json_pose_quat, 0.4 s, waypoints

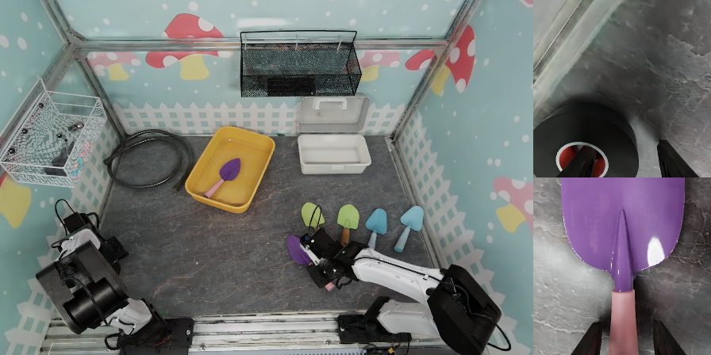R 158 -167 20, 17 11 -98, 55 -83 0, 44. L 202 474 20, 11 11 -99, 69 -72 0, 53. Camera -118 27 940, 57 -4 -82, -2 -100 3
{"right": {"position": [0.158, -0.167, 0.020], "rotation": [0.030, -0.952, -0.287, -0.099], "gripper": 0.044}, "left": {"position": [0.202, 0.474, 0.020], "rotation": [0.031, -0.926, -0.370, -0.074], "gripper": 0.053}}

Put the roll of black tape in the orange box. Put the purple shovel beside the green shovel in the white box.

{"right": {"position": [0.159, -0.167, 0.020], "rotation": [0.033, -0.953, -0.283, -0.097], "gripper": 0.034}, "left": {"position": [0.204, 0.476, 0.021], "rotation": [0.035, -0.925, -0.370, -0.079], "gripper": 0.044}}
